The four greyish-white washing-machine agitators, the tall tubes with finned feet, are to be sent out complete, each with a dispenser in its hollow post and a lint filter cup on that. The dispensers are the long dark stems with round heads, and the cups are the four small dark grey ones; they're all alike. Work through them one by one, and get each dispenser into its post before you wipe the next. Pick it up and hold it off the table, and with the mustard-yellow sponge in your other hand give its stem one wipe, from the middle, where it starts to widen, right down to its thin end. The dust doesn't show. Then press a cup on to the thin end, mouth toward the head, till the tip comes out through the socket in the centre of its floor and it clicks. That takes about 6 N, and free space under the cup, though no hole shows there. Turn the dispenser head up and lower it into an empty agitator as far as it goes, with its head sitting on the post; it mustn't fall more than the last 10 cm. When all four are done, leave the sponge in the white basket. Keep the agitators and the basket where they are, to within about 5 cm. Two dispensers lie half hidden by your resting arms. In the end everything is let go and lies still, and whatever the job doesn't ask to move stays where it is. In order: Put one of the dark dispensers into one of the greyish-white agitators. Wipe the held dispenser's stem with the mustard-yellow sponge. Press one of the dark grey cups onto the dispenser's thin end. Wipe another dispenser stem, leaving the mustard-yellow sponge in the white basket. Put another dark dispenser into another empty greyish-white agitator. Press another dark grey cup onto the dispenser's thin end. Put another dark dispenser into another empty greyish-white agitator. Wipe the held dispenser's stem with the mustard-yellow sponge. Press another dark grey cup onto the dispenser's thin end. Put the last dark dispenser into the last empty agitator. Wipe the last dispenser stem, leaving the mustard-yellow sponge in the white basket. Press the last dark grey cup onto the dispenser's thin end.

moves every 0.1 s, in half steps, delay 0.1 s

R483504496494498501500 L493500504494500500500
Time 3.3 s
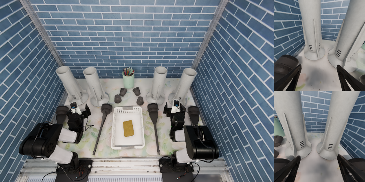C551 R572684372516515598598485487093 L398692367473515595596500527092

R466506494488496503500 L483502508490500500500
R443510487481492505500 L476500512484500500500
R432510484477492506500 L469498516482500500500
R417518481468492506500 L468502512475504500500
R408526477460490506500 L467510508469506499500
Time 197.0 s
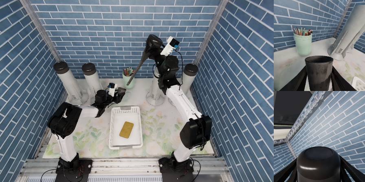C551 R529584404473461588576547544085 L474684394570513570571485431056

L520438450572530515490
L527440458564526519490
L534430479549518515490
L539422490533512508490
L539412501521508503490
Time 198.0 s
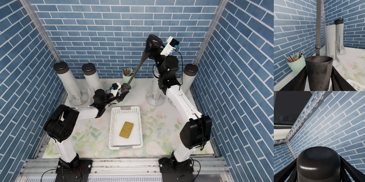C551 R529584404473461588576547544085 L485663389581497559558517420056

L522442513
L519442512
L517444510
L515446509506498499490
L512448507506498499490
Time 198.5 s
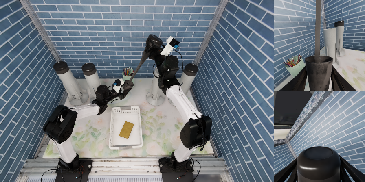C551 R529584404473461588576547544085 L489658391581499559558516420056

L510448506508498498490
L510450506508498498490
L507450504507498496490
L507452504507498496490
L507452502509498496490
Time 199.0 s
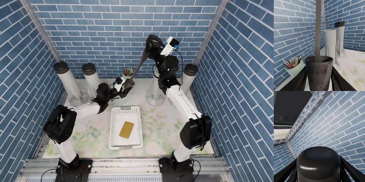C551 R529584404473461588576547544085 L490656391581500559558516420056

L505452503509498496490
L504454501509500496490
L502454501509500496490
L502456501509500496490
L502456501509500496490
L502460501509500496490
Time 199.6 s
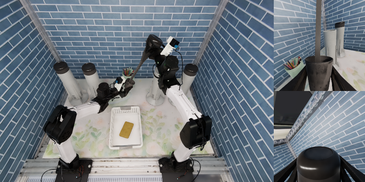C551 R529584404473461588576547544085 L490654392581498559558516421056

L502474500506500499490
L502490500
L501496498
L501496498
L501496498
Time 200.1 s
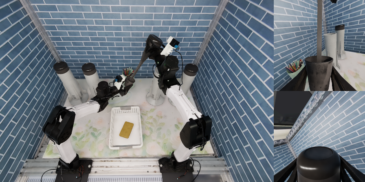C551 R529584404473461588576548544085 L491651392580497559559518421056

L501496498
L501496498
L501496498
L502496500
L500496500
L500496500
L500496500
L500496500
L500496500
L500496500
L500496500
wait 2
L502492501
L505486503
R495512503495498497490 L506472499505500497490
R488526509491498496490 L507460494509500494490
R477550516484494492490 L509436487516502490490
R471570524475492490490 L510414483523504486490
R462588530470490489490 L513392478529506485490
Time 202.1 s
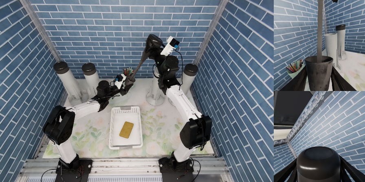C551 R529583404473460588576547545085 L491650393580498560560518422056

R453608536464488486490 L514372474536508481490
R448618542461486485490 L514364472538508478490
R445628544457486484490 L515358469540508478490
R444630547457486484490 L513362468540508478490
R446630548457486484490 L509370469538508478490
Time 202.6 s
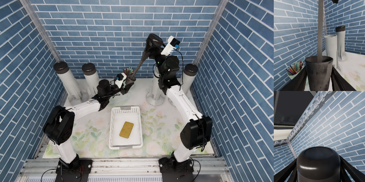C551 R529582403473459587576547545085 L492648393580497560560518422056

R455612542464488486490 L508390473533506482490
R464592536468490489490 L505412478527506485490
R474572529475494492490 L502436483520504489490
R485550522483496496490 L501460487515504492490
R490536519487498497490 L498476490509502494490
R498524515491500498490 L497494495503502497490
R499518513494500500490 L497500495
R502512510496500501490 L495506497500500500490
R500512510 L495506497
R499512511 L495506497
R496514509 L495506497
R496512509 L495506497
R496514509 L497506497
R496514509 L495506497
R496512509 L497506497
R496512509 L498506499
R498512509 L500506498
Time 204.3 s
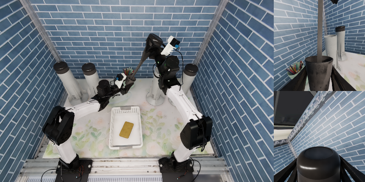C551 R529582403473459587576547546085 L492648392580496560560518422056

R498512509 L498506500
R498510509 L500504500
R500508506
R501506504
R501504504
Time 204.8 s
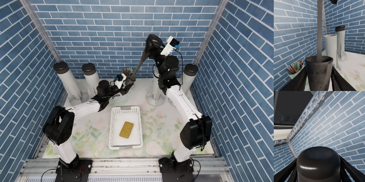C551 R529583403472460587576547545085 L492649392580497560560518422056

R499504504
R499504504
R500504502
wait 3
L500498500501502498532
L500498500501502498533
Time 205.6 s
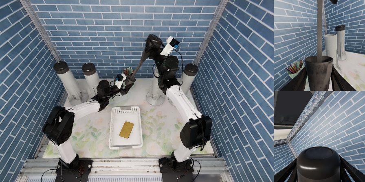C551 R529583404473460588576547545085 L491649392580497560560518422059

L502498500501502498528
R502494493 L500510502
R503482487 L501516504493498504500
R505478486 L500518506493498504500
R505478486 L499518504493498504500
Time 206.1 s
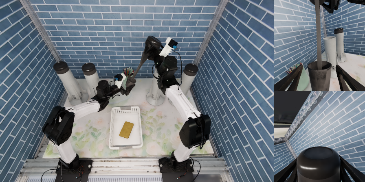C551 R528586406472463589577547543085 L492647391581494559559519421087

R505478486 L475526492495498503500
R505480486 L455534476494498501500
R503480487 L422552468494490501500
R503480489 L396554470496484499500
R519452485507506496490 L392550481495476497500
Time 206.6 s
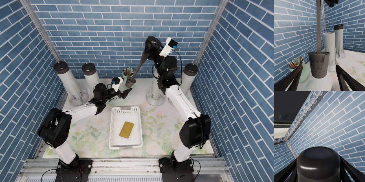C551 R528586406472463589576548544085 L482655387579499562561516423087

R533424484512512491490 L399544490497474497500
R550390469520524481490 L417534496499476496500
R560378458526534471490 L425530498499476496500
R559384456524542465490 L449518502501482496500
R560390460522544464490 L469508501501488498500
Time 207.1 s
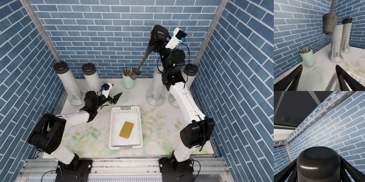C551 R537565398480451585585535540085 L467663384570501571571513430087

R556412470517544461490 L484500504503492497500
R553436483512542456490 L486502503502494500500
R541476506502538456490 L486506501
R528500520493534456490 L488508501
R512528532488526462490 L488506501
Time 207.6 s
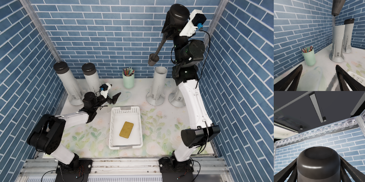C551 R549543386491439579597512520085 L466662384569499572572513432087

R504548540487518466490 L492504502
R496552542486510475490 L494500501
R493544537487506483490
R491526521493502487490
R490520517494500491490
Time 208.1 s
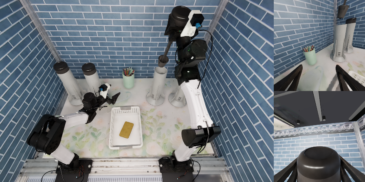C551 R550547389491442581599501512085 L465662385568499573573513433087

R490520517494500493490
R492518516494500493490
R492518516494500493490
R493514514495500495490
R495514514495500497490
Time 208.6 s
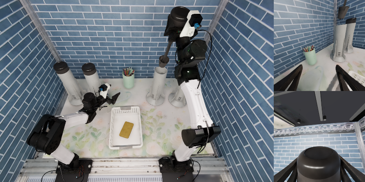C551 R549547389489443581599498512085 L465662385568499574573513433087

R497514513
R499512513
R500508508
R500504506
R500504506
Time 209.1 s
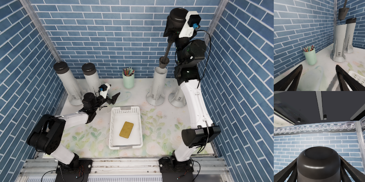C551 R549548390489445582599498512085 L465662385568499574573513433087

R501502504
R501502504
R501502504
R501502504
R501502504
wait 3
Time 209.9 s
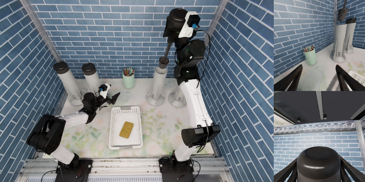C551 R549549391489445583599498512085 L465662385568499574573513433087

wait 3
R501510504498500500490
R500524508496498501490
R498536517494498501490
R498538515494498501490
R499524504
R500516498502498501490
R499514496
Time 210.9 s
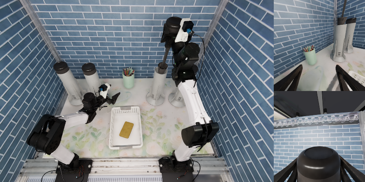C551 R548561399488453588599498512085 L465662385568499574573513433087

R499512494505500503490
R497516497505498503490
R498518499505498503490
R496526501504498501490
R495534505502498501490
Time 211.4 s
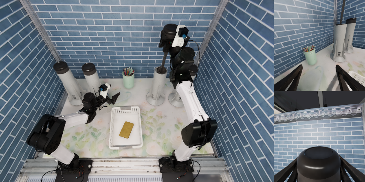C551 R547571403488457590599498512085 L465662385568499574573513433087

R496546509500500502490
R497554511500500502490
R497564511500500502490
R494568510498498500490
R497568505
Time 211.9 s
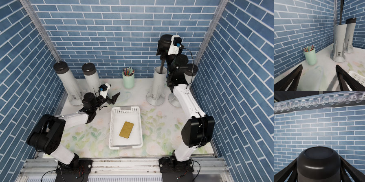C551 R546589409487465593599497513085 L465662385568499574573513433087

R498566499505498503490
R500558492509500504490
R501548487513500503490
R502530483516500504490
R501524485516500504490
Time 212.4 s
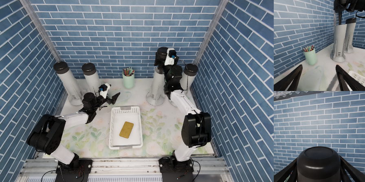C551 R546607411487469594599497513085 L465662385568499574573513433087

R501520487514500505490
R501520489513500503490
R502518491511500503490
R500514492511500503490
R500510492511500503490
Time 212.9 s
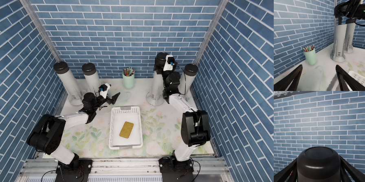C551 R546615410487467593599497513085 L465662385568499574573513433087

R502510491509500504490
R502510491509500504490
R502512491507500502490
R502514493507500502490
R500514494507500502490
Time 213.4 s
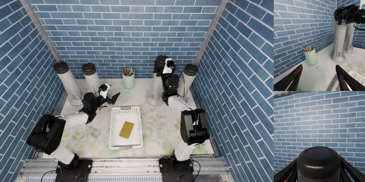C551 R546619410487466593599497513085 L465662385568499574573513433087

R500506494507500502490
R500498494507500502490
R502492493507500502490
R502488493507500502490
R500492494507500502490
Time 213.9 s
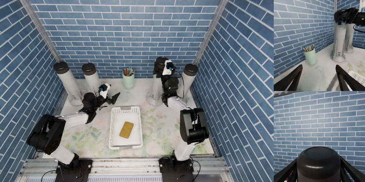C551 R546621409487466593599497513085 L465662385568499574573513433087

R501494496505500503490
R501494496
hold
hold
hold
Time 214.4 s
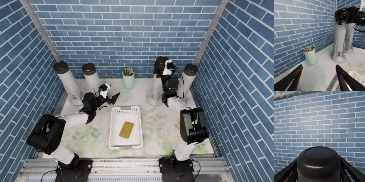C551 R546620409487463592599498513085 L465662385568499574573513433087

hold
hold
R500502500500500500514
R500502500500500500508
R500502500500500500507
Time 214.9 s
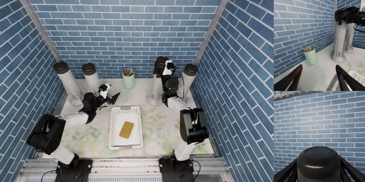C551 R546619408487462591599498513091 L465662385568499574573513433087

R499508504
R500512506
R500514506
R502508485
R505502464494500500500
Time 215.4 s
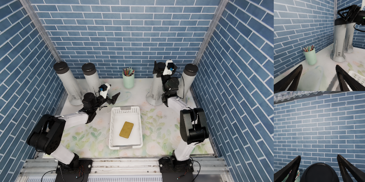C551 R546619408487461591599498513091 L465662385568499574573513433087

R515506428491502498500
R524490397496504499500
R533504399495506497500
R538530421491510496500
R536554454486510495500
